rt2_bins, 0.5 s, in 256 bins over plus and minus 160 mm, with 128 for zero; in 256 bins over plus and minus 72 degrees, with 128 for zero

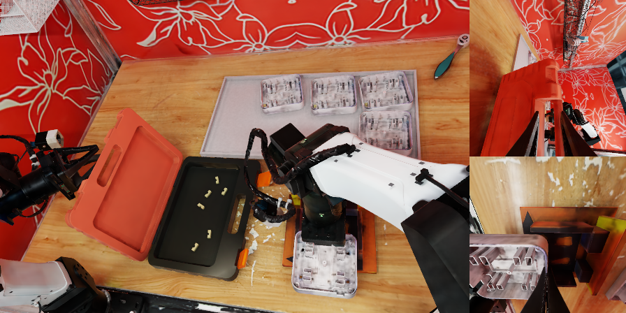R 178 -135 67, -1 3 -100, 100 2 -1, 2. L 250 309 195, 70 -71 -13, -1 -19 98, 32. Camera -92 -191 705, 53 32 -79, 19 -95 -26

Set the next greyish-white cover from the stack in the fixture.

0 128 124 124 124 127 128 255 128 128 128 128 128 128 167
